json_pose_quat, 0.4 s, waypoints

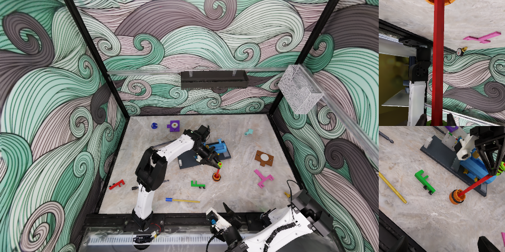R 22 -48 170, 83 27 -48, 51 -72 48, 69. L 230 -76 166, -47 -73 -50, 85 -52 -3, 21. Camera -114 61 905, 64 1 -77, -1 -100 -2
{"right": {"position": [0.022, -0.048, 0.170], "rotation": [0.067, 0.778, 0.369, 0.505], "gripper": 0.069}, "left": {"position": [0.230, -0.076, 0.166], "rotation": [0.232, 0.753, 0.429, -0.441], "gripper": 0.021}}

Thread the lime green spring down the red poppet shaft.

{"right": {"rotation": [0.068, 0.778, 0.369, 0.504], "gripper": 0.070}, "left": {"position": [0.230, -0.076, 0.153], "rotation": [0.236, 0.754, 0.426, -0.440], "gripper": 0.016}}
